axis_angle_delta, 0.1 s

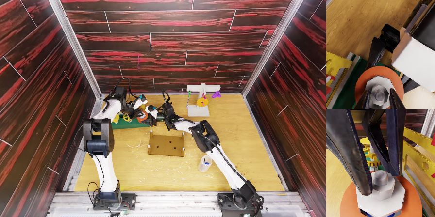R 466 196 66, 7 98 -16, 100 -7 1, 60. L 463 208 120, 31 -54 -78, -86 -51 2, 23. Camera -124 62 885, 63 0 -77, 0 -100 -1

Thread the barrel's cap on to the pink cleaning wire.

right position: 0.0 0.0 -0.6; rotation: -0.62 0.61 -0.49 1.0; gripper: 1.9
left position: 0.1 -0.1 1.2; rotation: -0.31 -0.91 -0.27 1.5; gripper: 0.0
